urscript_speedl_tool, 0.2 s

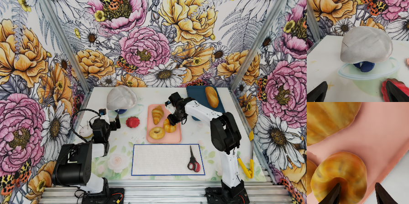R 128 834 541, -14 97 21, 84 0 54, 54. L -269 766 528, -1 27 96, 100 -6 3, 93. Camera 886, -1 76 65, 100 1 0

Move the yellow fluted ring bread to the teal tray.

speedl(in_tool([0.000, 0.000, 0.000, 0.00, 0.00, 0.00]), a=5) # right
rq_move(106) # right
speedl(in_tool([0.000, 0.000, 0.000, 0.00, 0.00, 0.00]), a=5) # left
rq_move(0) # left
